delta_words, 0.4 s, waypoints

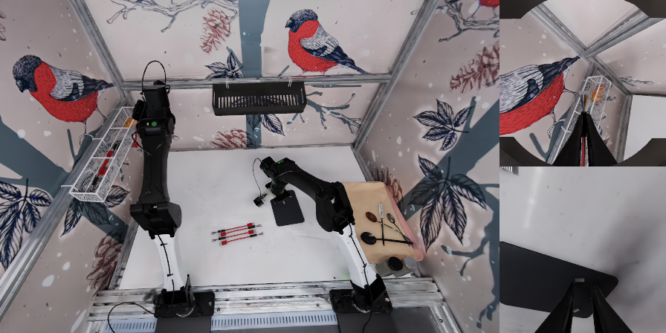R 111 866 508, -1 100 2, -52 -2 85, 25. L -398 456 639, -74 25 63, 57 74 37, 7. Camera 891, -1 77 64, 100 1 0

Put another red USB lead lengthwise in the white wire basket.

R up 3 near 1 tipnear 1 open 1 L left 68 up 19 ccw 4 tipleft 9 close 7
